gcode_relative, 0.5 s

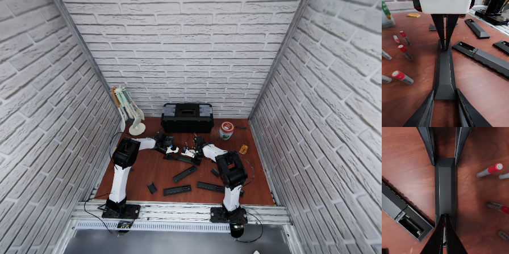R 325 -94 29, 10 41 -91, 97 -24 0, 3. L 355 18 13, -21 -84 -51, -97 24 0, 40. Camera -112 -102 932, 63 2 -77, 3 -100 -1

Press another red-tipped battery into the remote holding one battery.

T1 G91 G1 X1.8 Y-13.5 Z9.1 A0.7 B-0.4 C0.1 S2.9
T2 G91 G1 X0.0 Y0.0 Z0.0 A0.0 B0.0 C0.0 S29.9
